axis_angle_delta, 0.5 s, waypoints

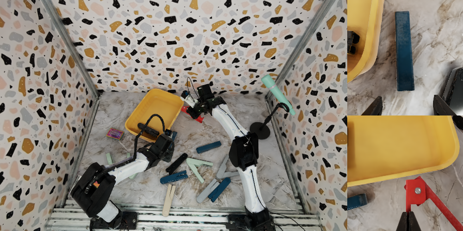R 534 -32 136, 36 52 -78, 82 -58 -1, 2. L 320 87 81, 55 -21 -81, -35 -94 1, 54. Camera -90 33 986, 57 2 -82, 2 -100 -1

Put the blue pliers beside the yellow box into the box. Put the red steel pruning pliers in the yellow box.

right position: -0.6 -1.3 2.1; rotation: 0.66 -0.75 0.00 0.7; gripper: 0.0
left position: -0.6 0.4 -0.8; rotation: 0.25 -0.55 0.80 1.9; gripper: 6.1
